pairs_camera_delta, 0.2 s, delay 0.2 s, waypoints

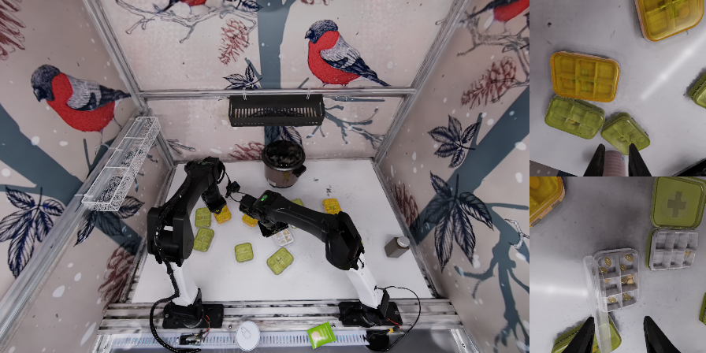R 51 208 866, 26 43 86, 90 -44 -5, 42. L -197 138 888, 1 66 75, 59 60 -53, 19. Camera 887, -1 -65 -76

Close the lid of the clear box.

R: position x=+15 y=-1 z=+7 rotation rx=+0.1 ry=-0.2 rz=-0.2 grip=+1 | L: position x=+0 y=-1 z=+0 rotation rx=+0.4 ry=+0.6 rz=+0.2 grip=-1
